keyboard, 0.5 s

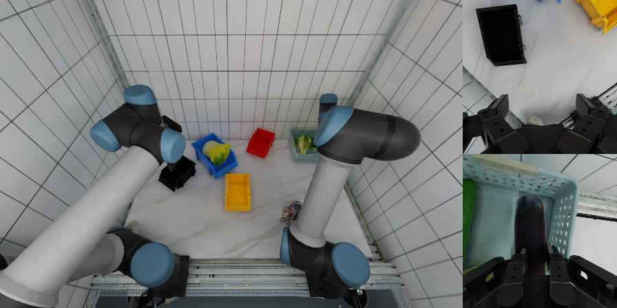R 521 799 745, 23 96 -17, 12 -20 -97, 21. L -258 578 458, -2 100 -2, 76 0 -65, 85. Camera 898, 0 76 65, 100 1 0

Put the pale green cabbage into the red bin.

R> r28 w1 x21
